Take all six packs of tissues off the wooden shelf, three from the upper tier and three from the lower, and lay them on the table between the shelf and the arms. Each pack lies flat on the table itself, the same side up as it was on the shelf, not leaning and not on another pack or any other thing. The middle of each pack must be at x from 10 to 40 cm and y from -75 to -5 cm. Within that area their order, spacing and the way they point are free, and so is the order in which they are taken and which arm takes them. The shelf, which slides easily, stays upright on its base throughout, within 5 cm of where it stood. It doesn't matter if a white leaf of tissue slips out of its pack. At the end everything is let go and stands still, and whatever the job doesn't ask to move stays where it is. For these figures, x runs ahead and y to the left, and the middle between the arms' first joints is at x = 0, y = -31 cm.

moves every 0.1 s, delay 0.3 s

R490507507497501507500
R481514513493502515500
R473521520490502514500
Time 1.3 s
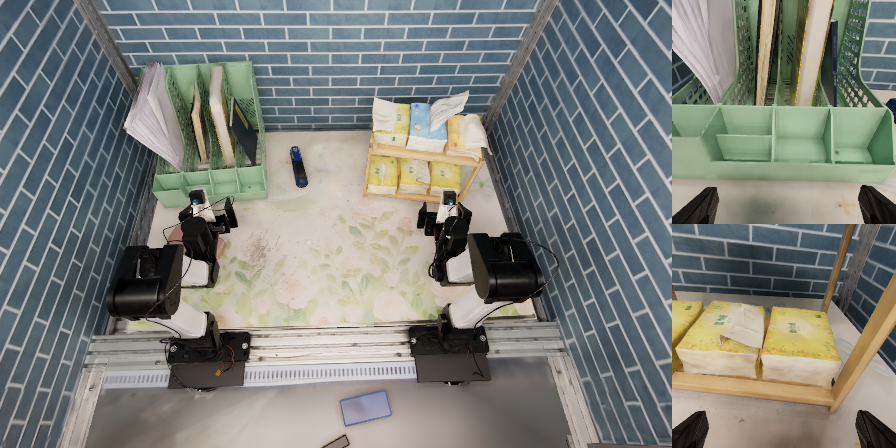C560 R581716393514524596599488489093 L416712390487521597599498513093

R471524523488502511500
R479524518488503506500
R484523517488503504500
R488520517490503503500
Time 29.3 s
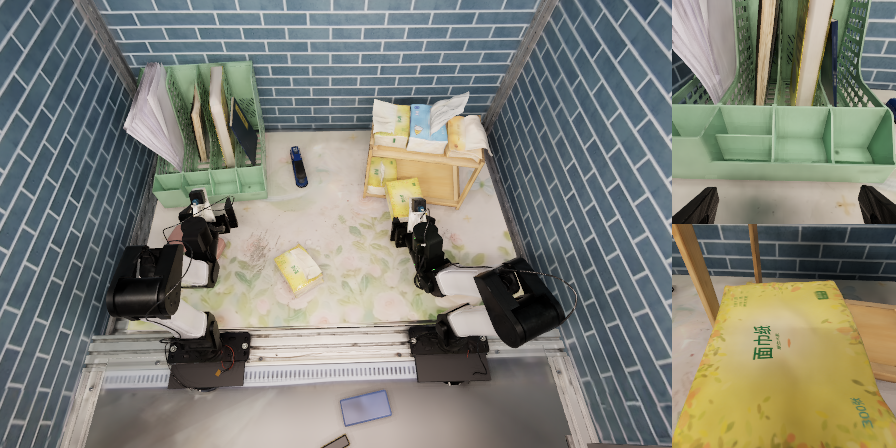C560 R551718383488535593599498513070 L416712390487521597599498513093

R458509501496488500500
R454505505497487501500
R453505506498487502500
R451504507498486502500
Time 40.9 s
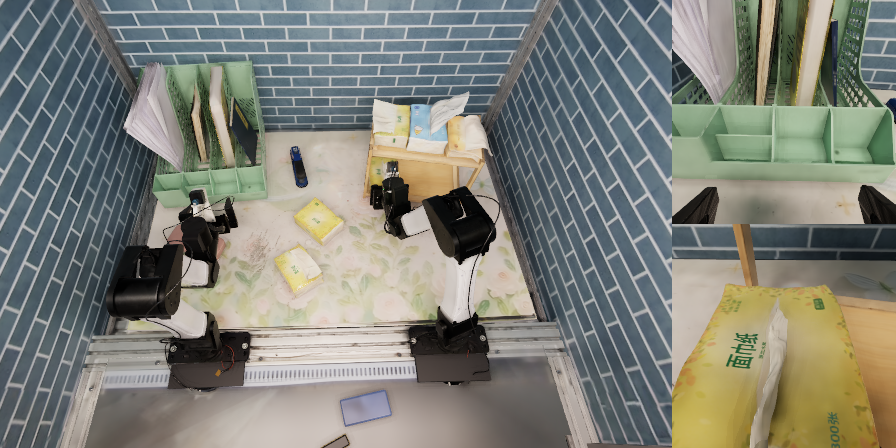C560 R544731420498547588600499503067 L416712390487521597599498513093

R500487500500500500504
R500484498504500500500
R500481496508500500500
R500478494512500501500
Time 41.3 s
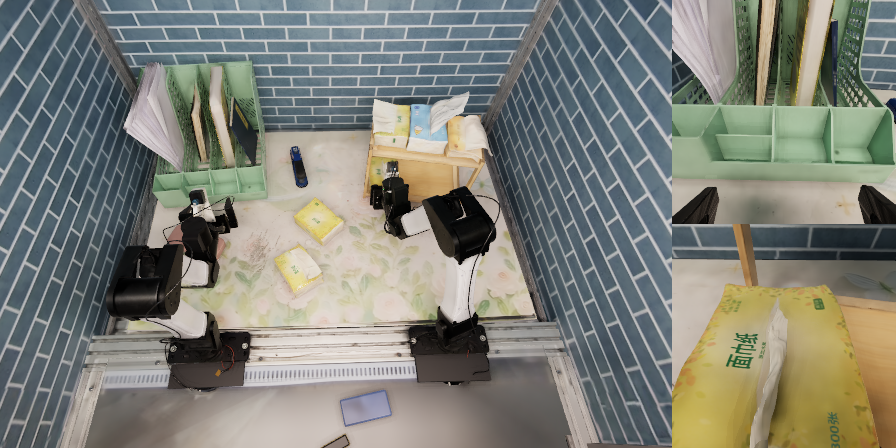C560 R544731420498547588600499503067 L416712390487521597599498513093

R500474494516500501500
R500474497514500501500
R498474501512499501500
R497476503509499501500
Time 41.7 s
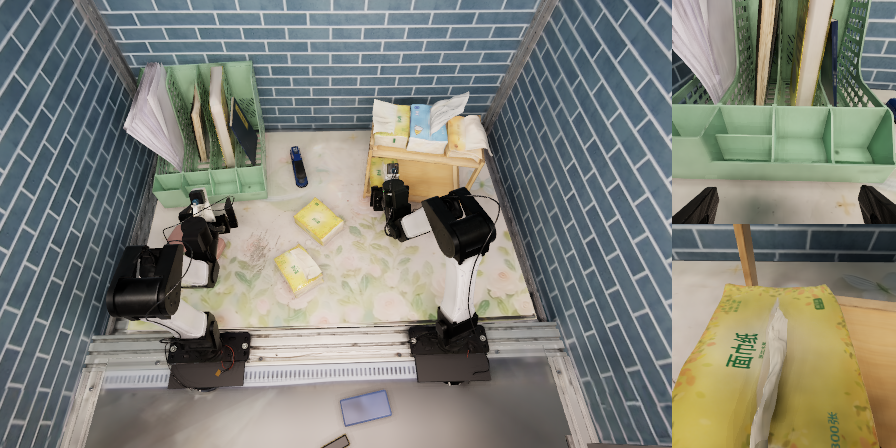C560 R545731418499544590600498502067 L416712390487521597599498513093

R498478502508499501500
R498481501507499501500
R498481501507499501500
R498482502506500501500
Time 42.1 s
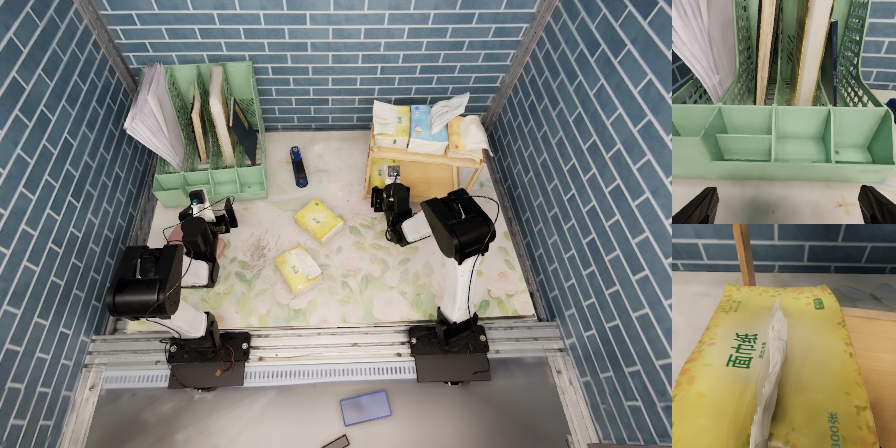C560 R545729418498540592600498503067 L416712390487521597599498513093

R499484502505500501500
R500488502504500501500
R501495501
hold
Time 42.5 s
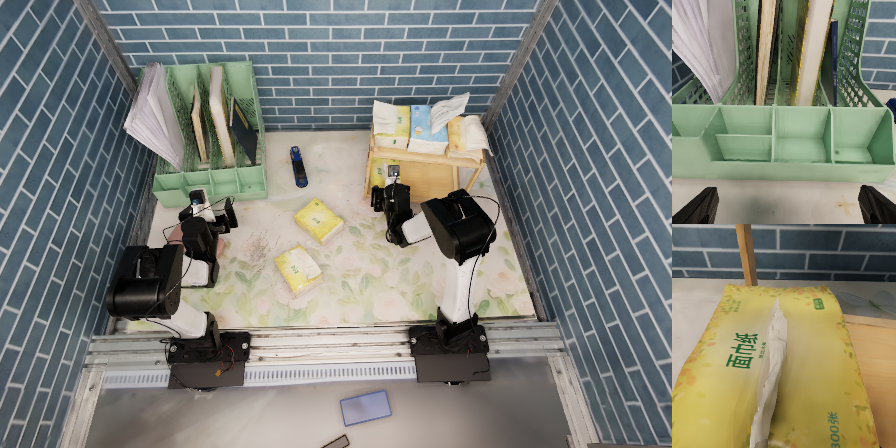C560 R544726418498536593600498503067 L416712390487521597599498513093

R501503499
R501503499
R501503499
R501503499
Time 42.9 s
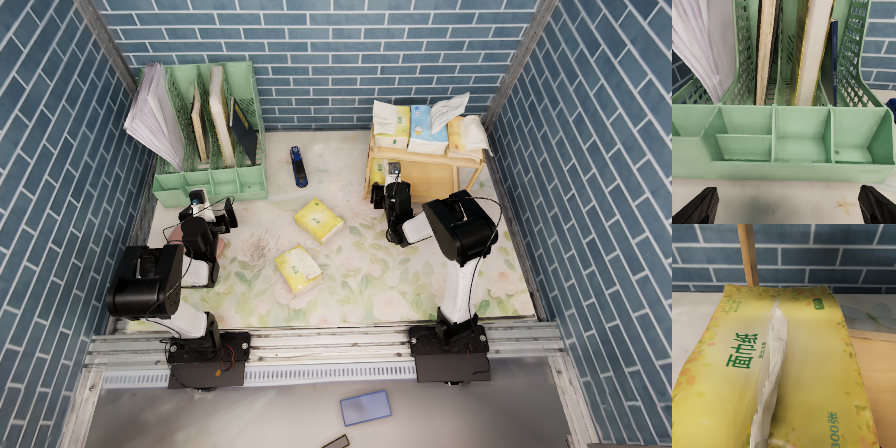C560 R544724419497534594600499503067 L416712390487521597599498513093

R501503500
R501502500
R501502500
R501502500
R501502500
R504503485498501500500
R507504471497501500500
R509503467
R506498466499500501500
R505496465
R506497461500499503500
R504495472502499503500
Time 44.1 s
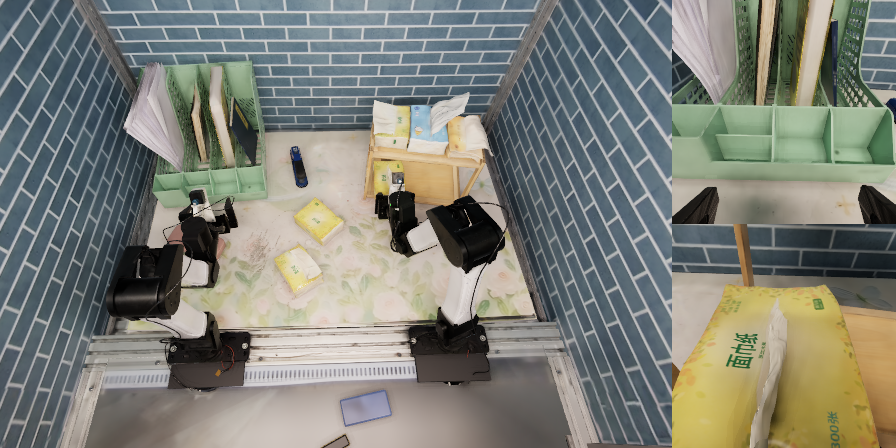C560 R548727409499538592600496503067 L416712390487521597599498513093

R497495473502497504500
R491496470502495504500
R488498461500494503500
R490496472501496503500
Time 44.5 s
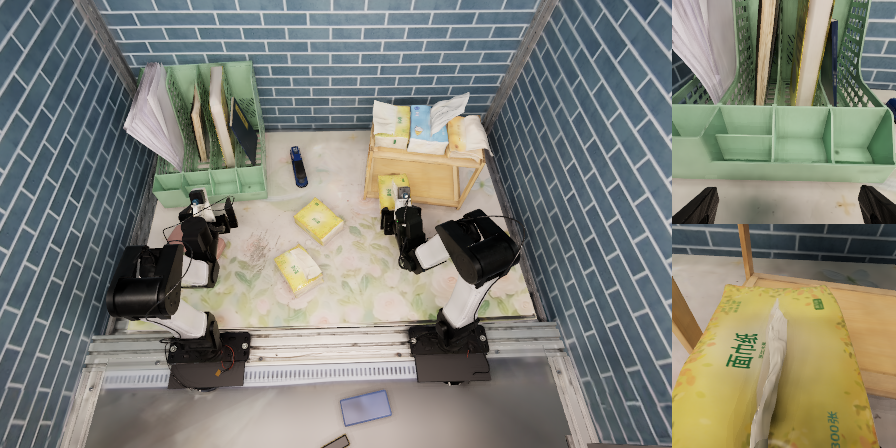C560 R550727397498540591600496504067 L416712390487521597599498513093

R481499480500496503500
R473506483498495502500
R465511479496494502500
R476512483496496501500
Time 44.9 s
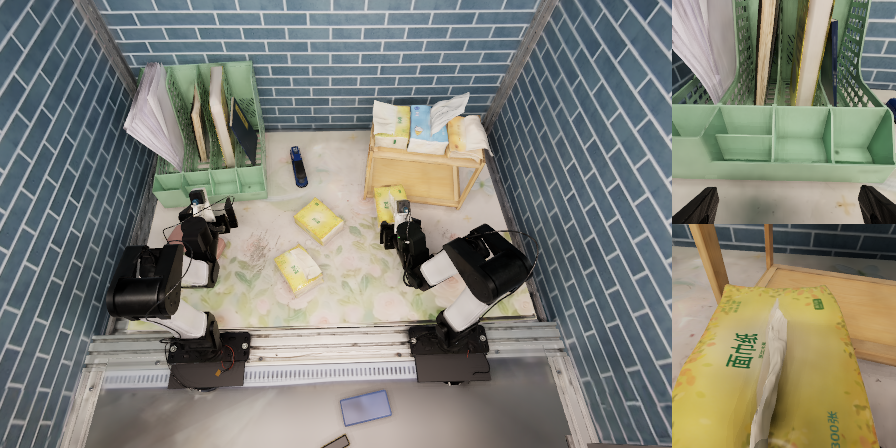C560 R547727386491540591599497511067 L416712390487521597599498513093

R482516490495499500500
R485520496495500500500
R484521498495501499500
R480515500496500501500
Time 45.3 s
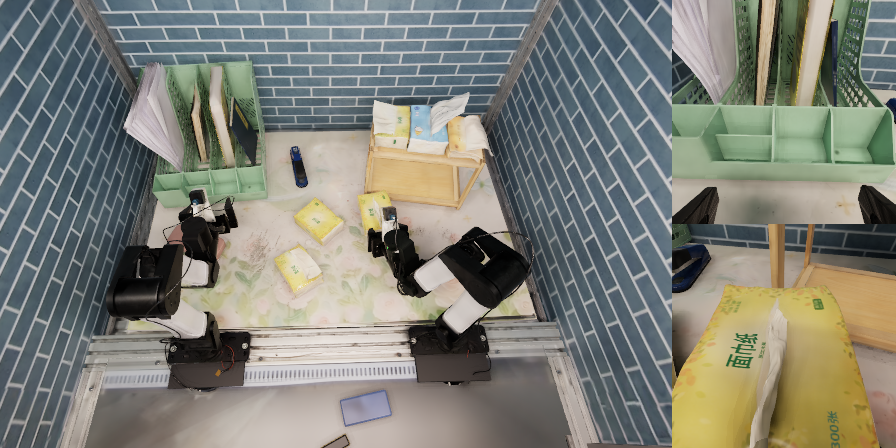C560 R536727381482541590598498520067 L416712390487521597599498513093

R483507503
R486507503499501502500
R490509502
R490508502498500501500
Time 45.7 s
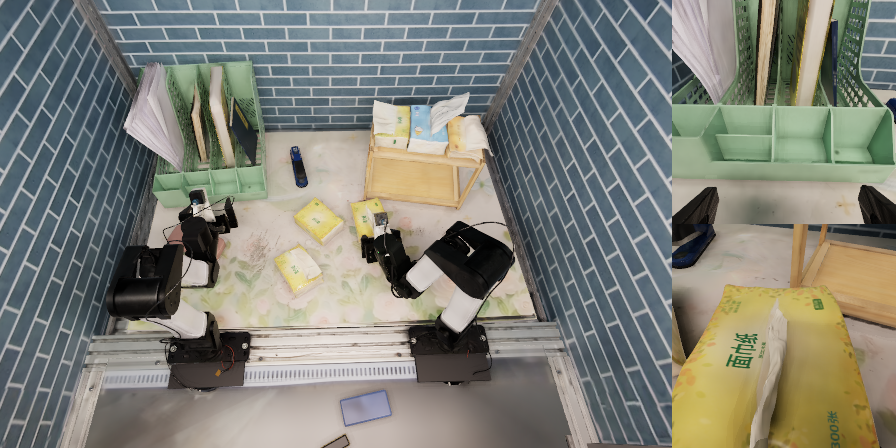C560 R531733379481545587597497522067 L416712390487521597599498513093

R490505503
R492505503
R494509502
R496508502499501501526
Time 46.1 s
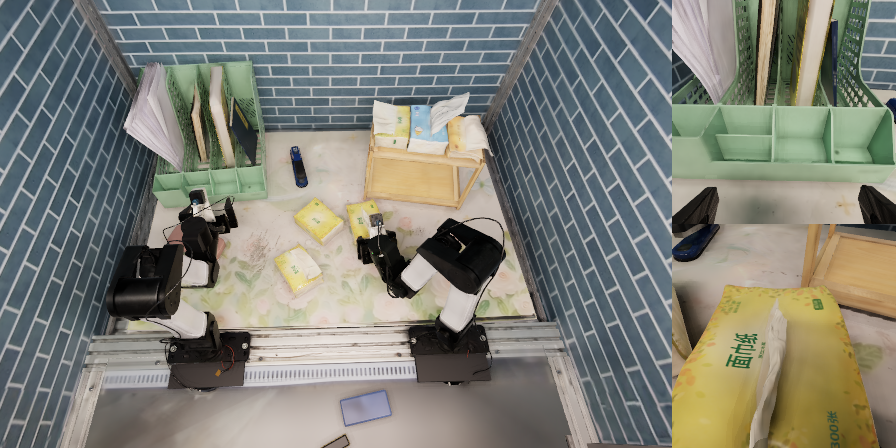C560 R529735379481547587597497523067 L416712390487521597599498513093

R496504502500501502526
R496503502500501502517
R496504501
R497505501
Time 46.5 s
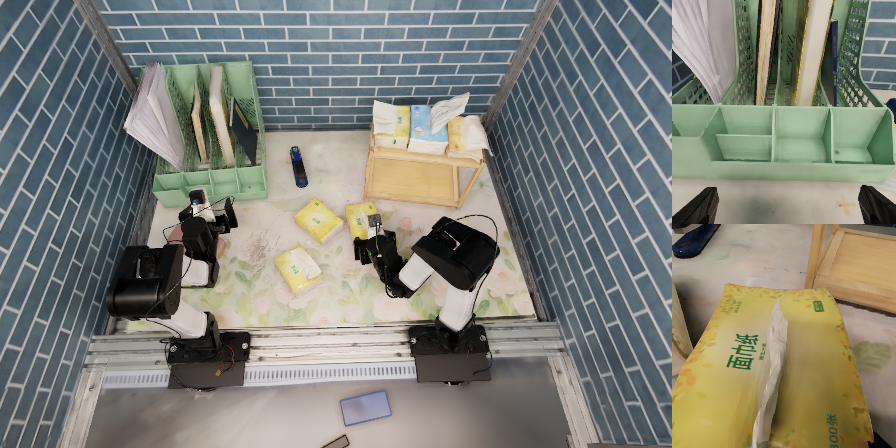C560 R528736379481547586597497523091 L416712390487521597599498513093

R497505500
R498504500
R498503500
R500502500
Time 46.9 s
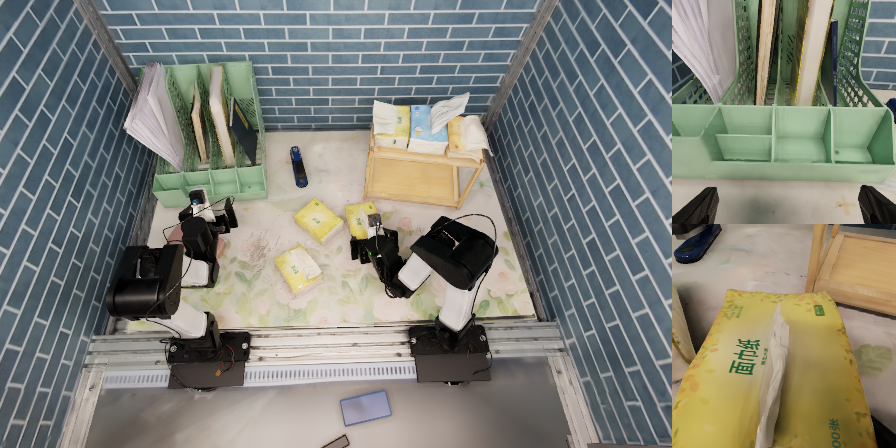C560 R528736380481546587597498522092 L416712390487521597599498513093

hold
hold
hold
R502479490
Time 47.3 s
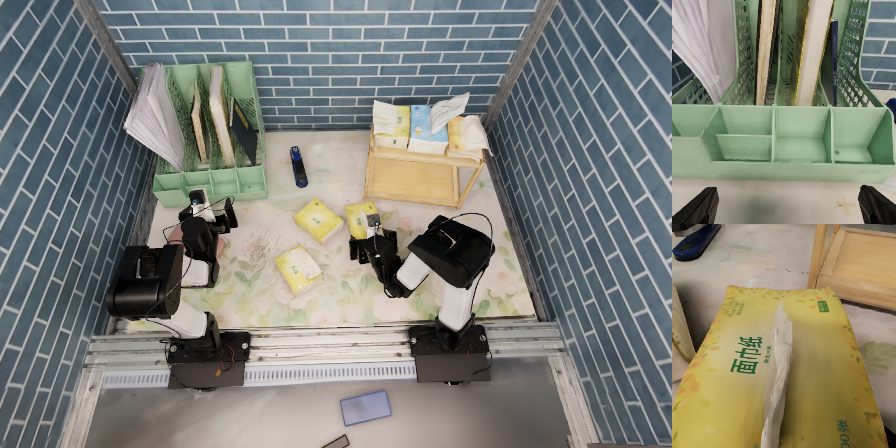C560 R527737380481547586598499522092 L416712390487521597599498513093

R504458480
R512441488500502500500
R524443498498506498500
R536462510492509493500
R541472517488510490500
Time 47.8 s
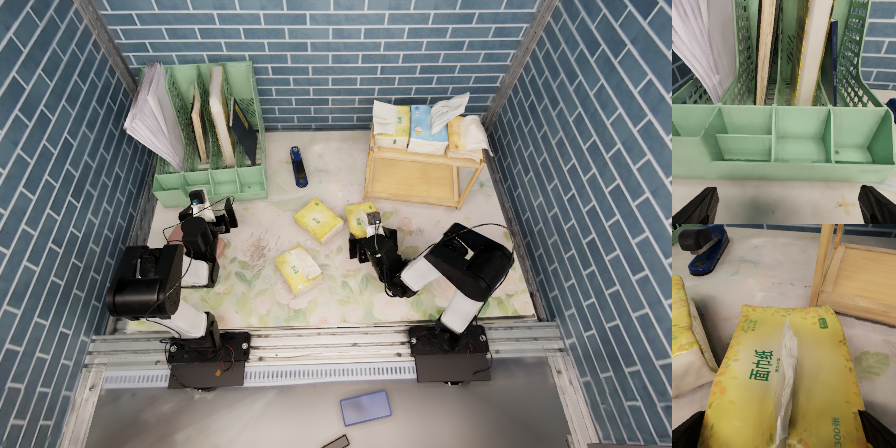C560 R525722377477540589597504524092 L416712390487521597599498513093

R542473520487509491500
R538470519487507493500
R535467519488505494500
R534465518488505495500
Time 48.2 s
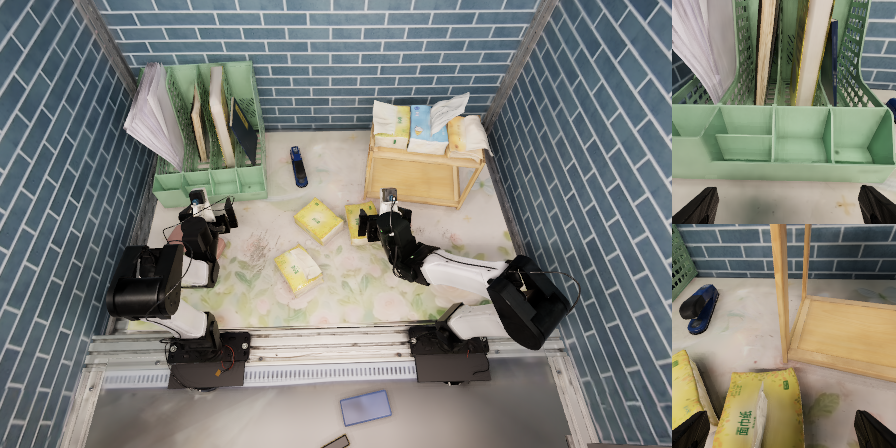C560 R536704385490542590599503510092 L416712390487521597599498513093

R533463518488504495500
R533464519487504496500
R532468520486504496500
R533471519485504497500
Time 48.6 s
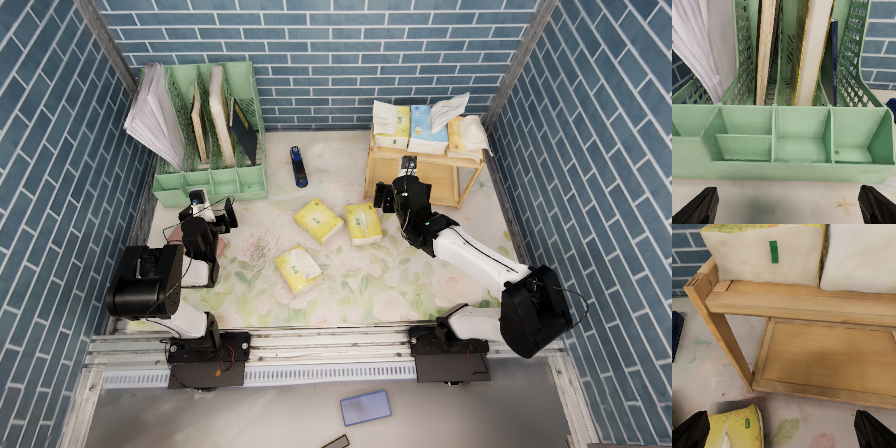C560 R548688396501546589600503498092 L416712390487521597599498513093

R532472520486504497500
R532471521486504498500
R523487525488501498500
R514503525490499498500
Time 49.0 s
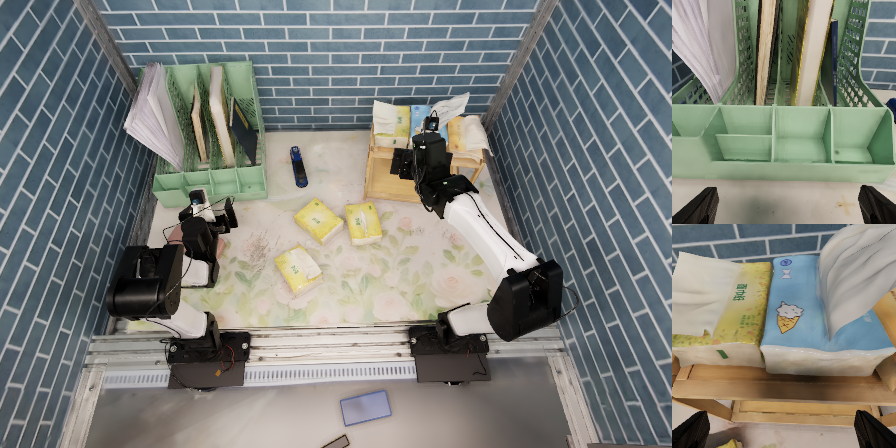C560 R559672407510552585599502487092 L416712390487521597599498513093

R507516522491497498500
R503515519492496498500
R503506517496496499500
R504500514498496500500
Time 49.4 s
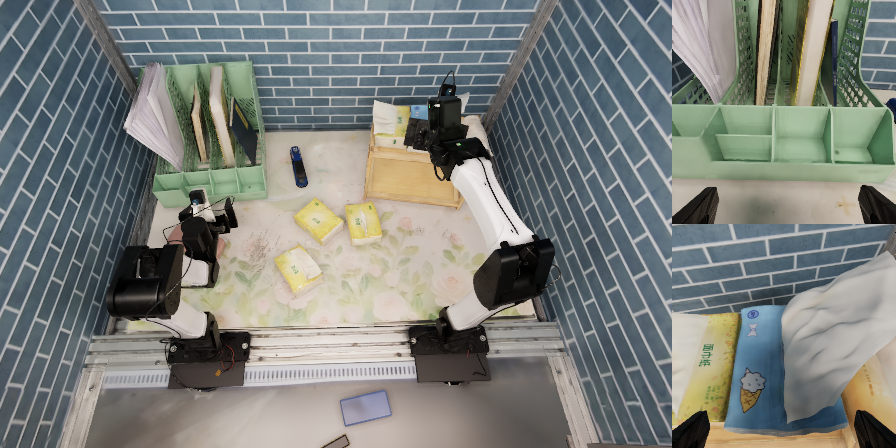C560 R565668417514557581599500483092 L416712390487521597599498513093

R504499511499497500500
R503500510499497500500
R502501509499497499500
R502501508499497499500
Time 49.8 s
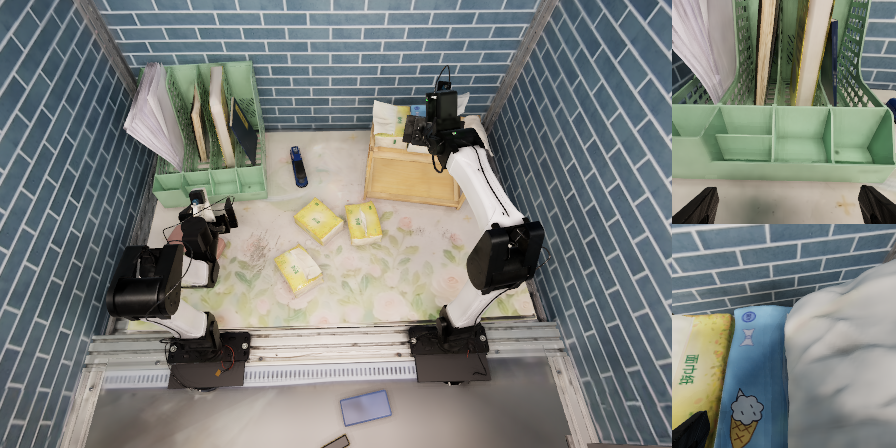C560 R566670423513560579599500484092 L416712390487521597599498513093

R503499509
R503499509
R503498508
R502498504
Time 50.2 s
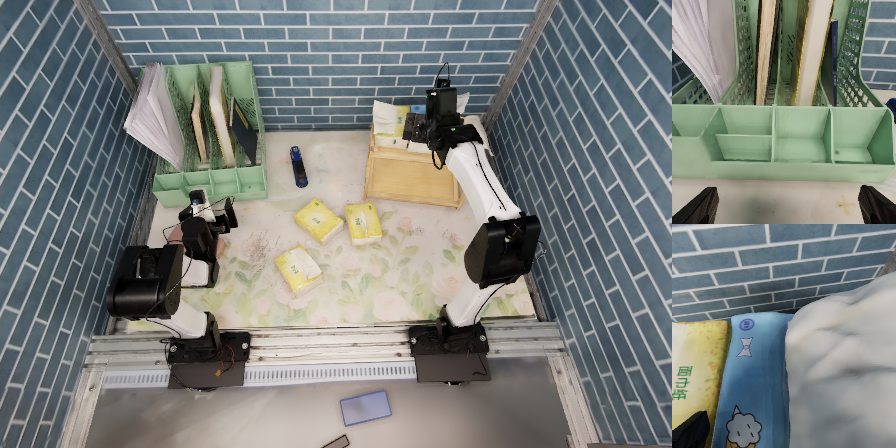C560 R566672426513560579599499484092 L416712390487521597599498513093

R501497503
R502497502
R501496501
R501497501
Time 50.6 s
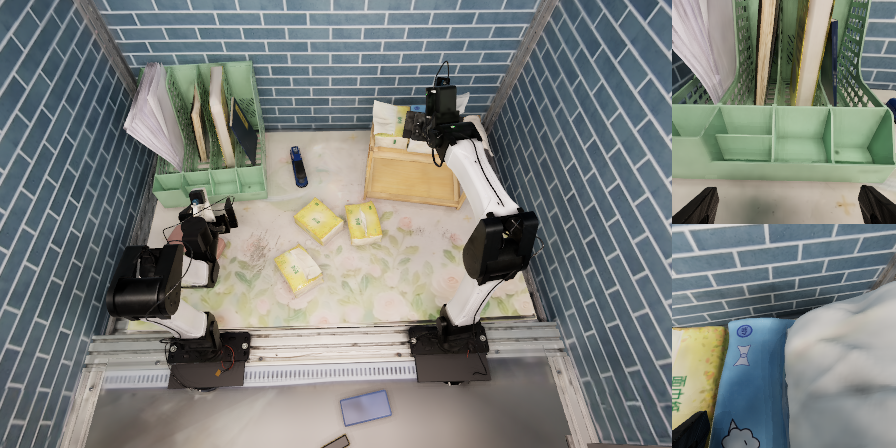C560 R566672427513561578599499484092 L416712390487521597599498513093

R501497501
hold
hold
hold
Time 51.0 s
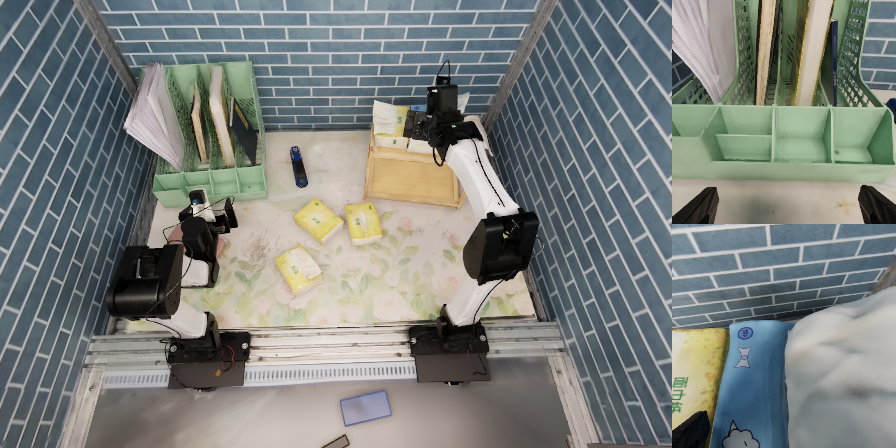C560 R566671428512560579599499485092 L416712390487521597599498513093

R500502500
R501502500
hold
hold
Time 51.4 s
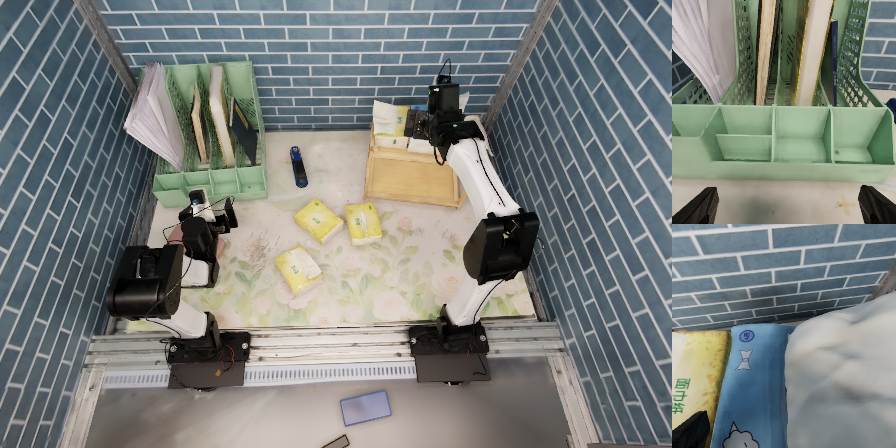C560 R566671428512560579599499486092 L416712390487521597599498513093

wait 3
R501506496
R501511493
R501514492500499500500
R501511493
R501507494
R500503495
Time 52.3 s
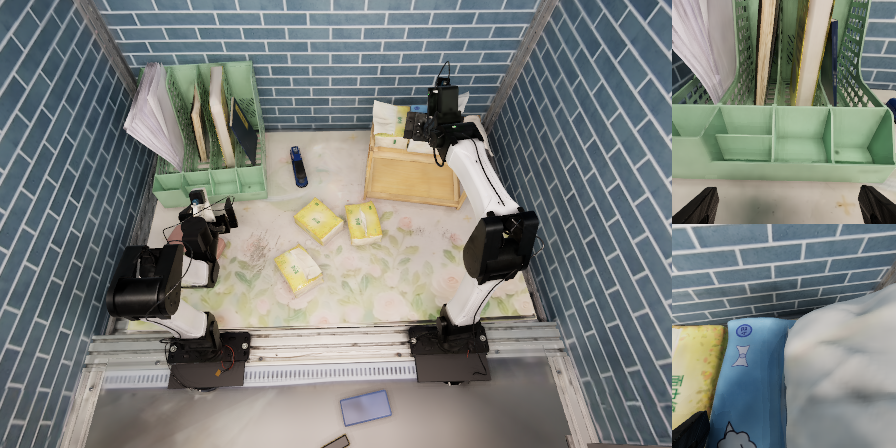C560 R566674427512561578599498487092 L416712390487521597599498513093

R500497496503500501500
R500496496504500501500
R499496496504500501500
R499499496504500501500
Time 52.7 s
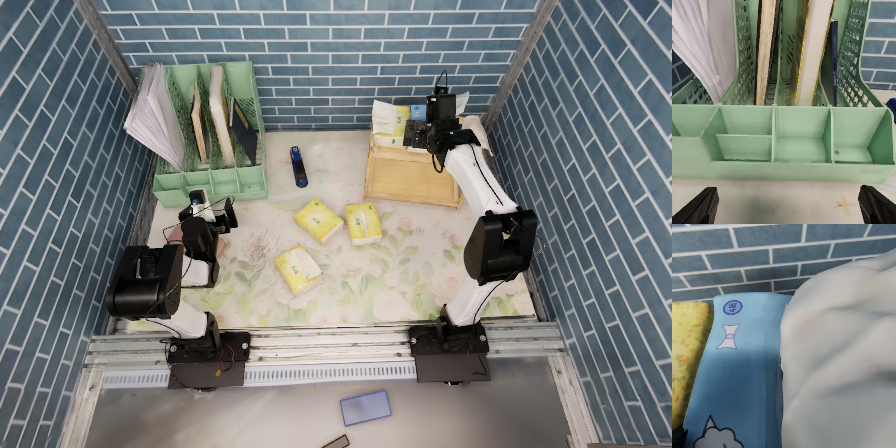C560 R567680427512563577599498487092 L416712390487521597599498513093

R499497496504500501500
R499495496504500501500
R499494496503500501500
R499494495
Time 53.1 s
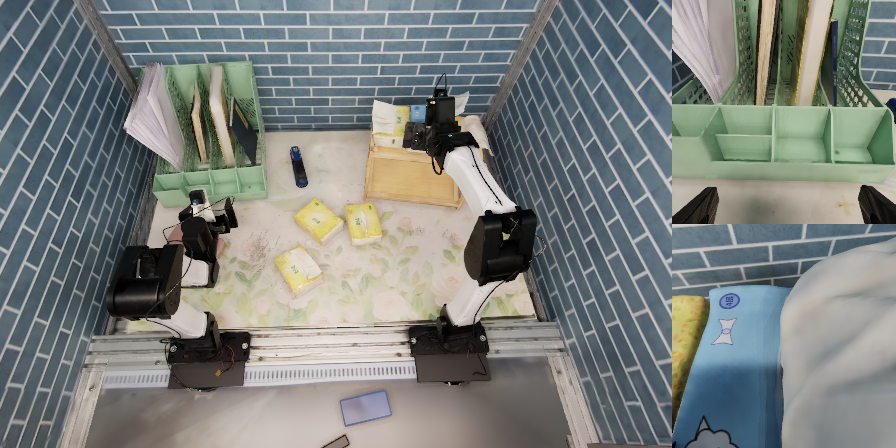C560 R567681427512562577599498487092 L416712390487521597599498513093

R499494495
R499494495
R499494496
R500495497
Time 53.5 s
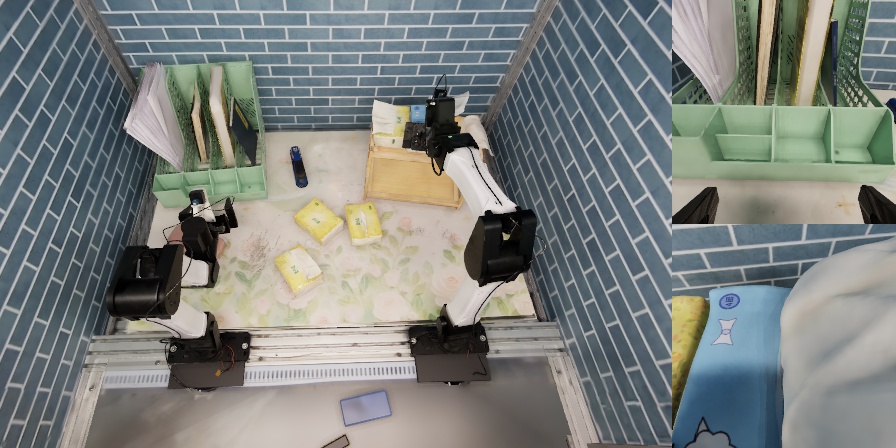C560 R567681427512562578599498487092 L416712390487521597599498513093

R500497499
hold
hold
hold
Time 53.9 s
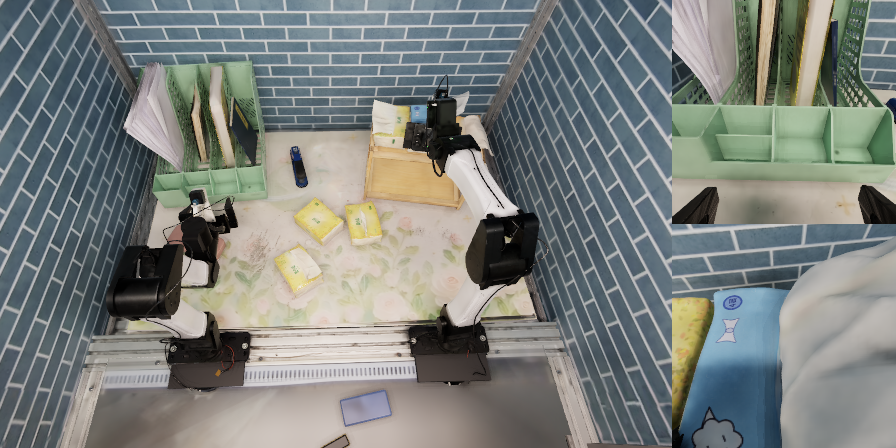C560 R567679426511561579599499487092 L416712390487521597599498513093

R500500500501500500494
R500500500501500500494
R500500500500500500488
R500500500500500500488
R500500501500500500488
R500500501500500500488
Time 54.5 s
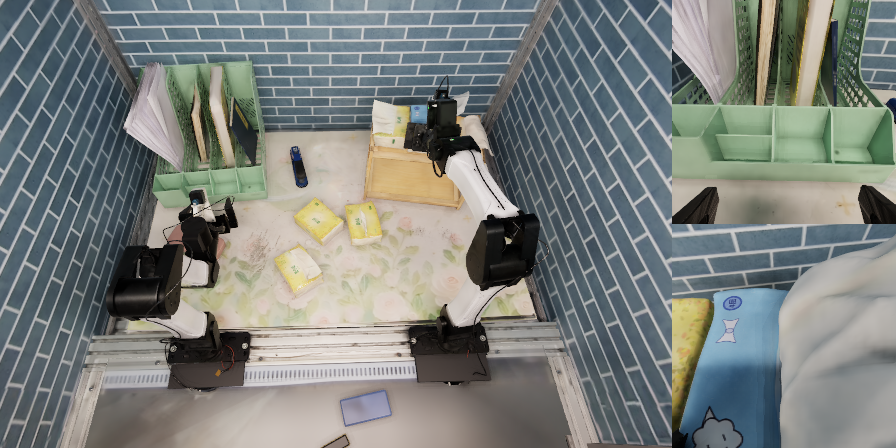C560 R567679426511560579599499487086 L416712390487521597599498513093

R500500500500500500488
R500500500500500500494
R500500500500500500494
R500484498500500500494
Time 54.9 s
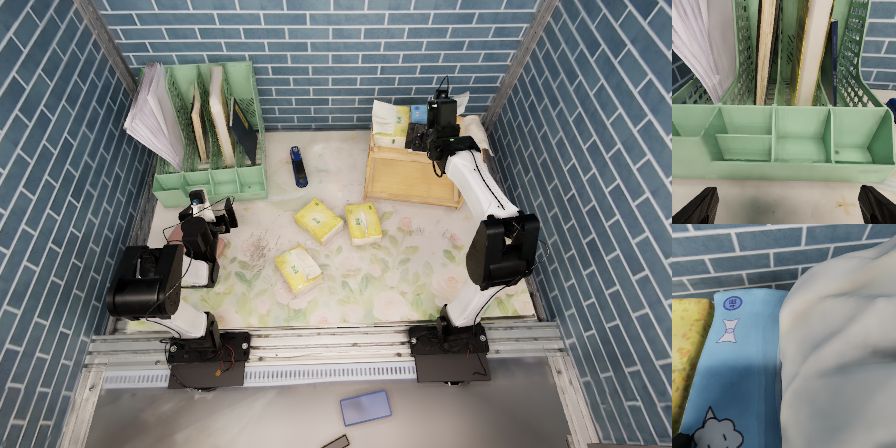C560 R567679426511560579599499487083 L416712390487521597599498513093

R499468496500500500504
R499468497
R500476499
R501494498
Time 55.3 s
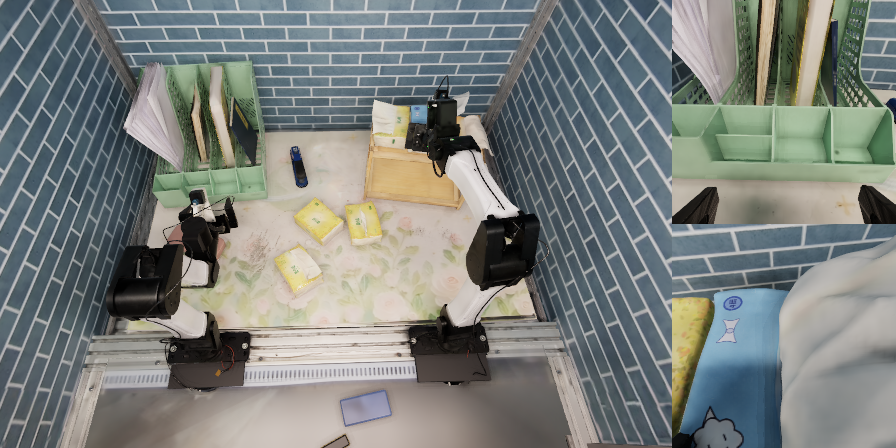C560 R567678425511561578599499487083 L416712390487521597599498513093

R501502497
hold
R500498500
R501497501
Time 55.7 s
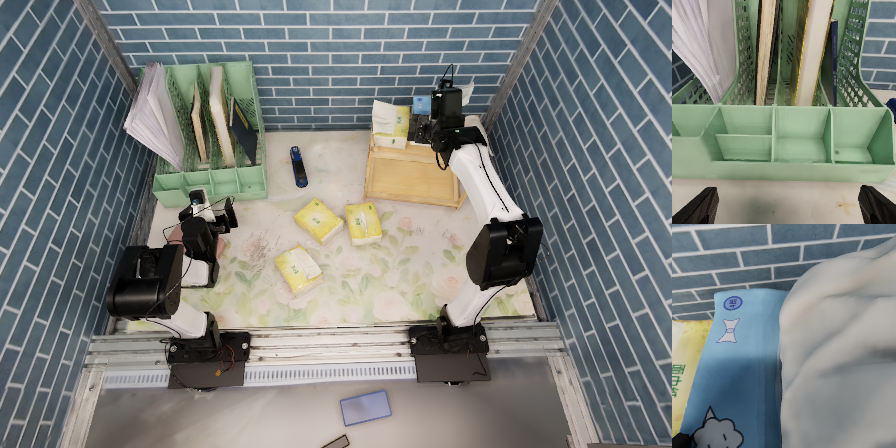C560 R567672425511560579599499487083 L416712390487521597599498513093

R501496502
R501496502
R500496502
R500498502
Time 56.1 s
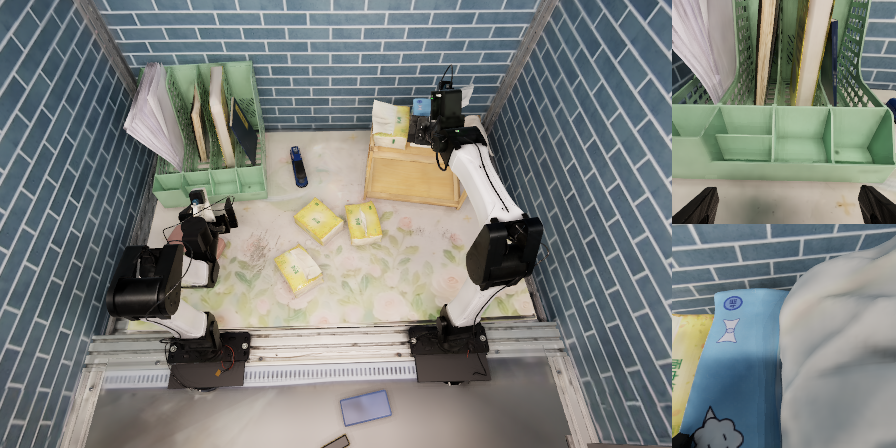C560 R567672424511561578599499487083 L416712390487521597599498513093

hold
hold
hold
hold
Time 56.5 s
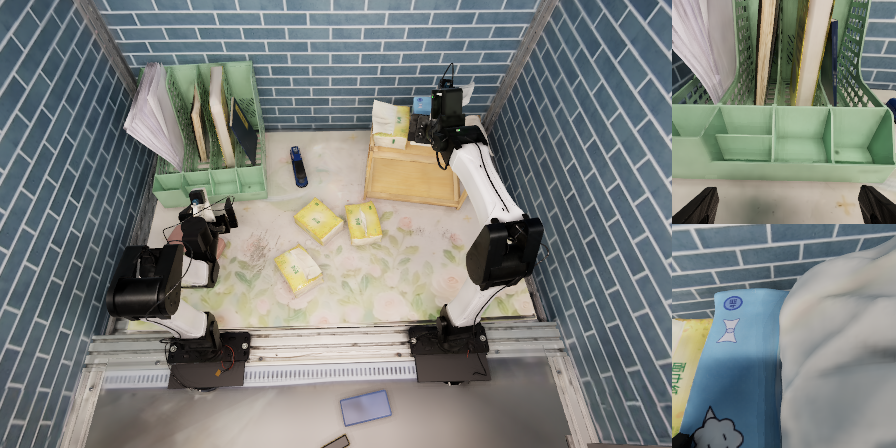C560 R567671425511560579599499487083 L416712390487521597599498513093

hold
R498502486
R496503471501501500500
R496503467
R494496460
R494491460505501500500
R494496454504502499500
